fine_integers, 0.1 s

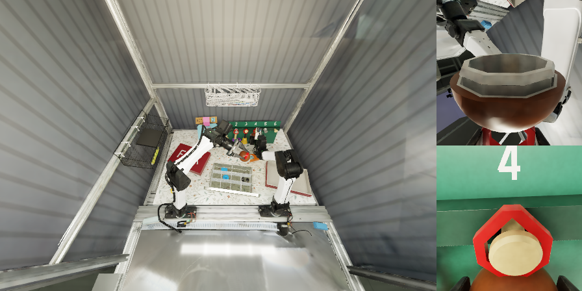R 541 -254 137, 97 -5 -24, -5 -100 0, 66. L 221 -93 333, -39 -84 -38, 72 -53 45, 40. Camera -147 49 897, 61 1 -79, -1 -100 -2
54089,-25408,13704,24404,-597,19197,6639,22078,-9291,33299,19900,6510,-9520,3963

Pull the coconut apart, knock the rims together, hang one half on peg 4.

54087,-25408,13698,24406,-596,19194,7920,22078,-9291,33303,19899,6518,-9525,0
